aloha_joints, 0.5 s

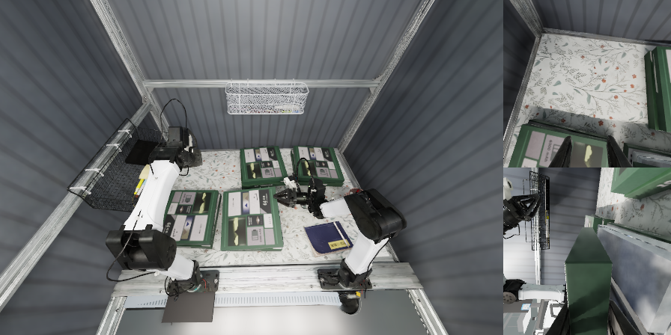R joints 16 108 37 53 -67 65, 314 -52 122, 10 99 -11, 12 -12 -98, 30. L joints 0 92 96 -54 -6 -7, 428 326 275, 63 11 -77, 16 -99 0, 29. Camera -46 68 798, 63 0 -78, -1 -100 -1
[0.007, 1.610, 1.677, -0.939, -0.103, -0.121, 0.32, 0.276, 1.887, 0.647, 0.930, -1.173, 1.129, 0.33]

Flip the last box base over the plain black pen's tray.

[0.007, 1.610, 1.677, -0.939, -0.103, -0.121, 0.33, 0.263, 1.926, 0.693, 0.929, -1.158, 1.150, 0.00]
